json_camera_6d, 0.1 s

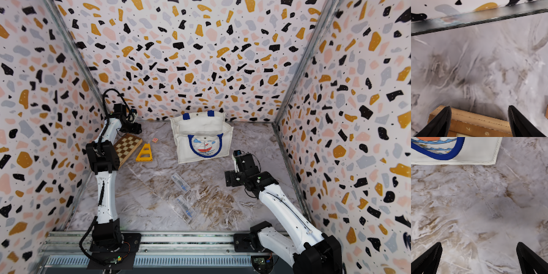R 143 179 819, -13 11 98, 98 -14 15, 88. L -446 -42 1115, 6 20 98, 99 13 -9, 68. Camera 884, 2 -65 -76
{"right": {"position": [0.143, 0.179, 0.819], "rotation": [-0.156, -0.984, 0.091, 0.979, -0.142, 0.148], "gripper": 0.088}, "left": {"position": [-0.446, -0.042, 1.115], "rotation": [0.142, -0.972, 0.187, 0.988, 0.128, -0.085], "gripper": 0.068}}

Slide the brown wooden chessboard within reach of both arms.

{"right": {"position": [0.143, 0.179, 0.819], "rotation": [-0.156, -0.984, 0.090, 0.979, -0.142, 0.148], "gripper": 0.088}, "left": {"position": [-0.447, -0.060, 1.114], "rotation": [0.160, -0.980, 0.114, 0.984, 0.149, -0.098], "gripper": 0.068}}
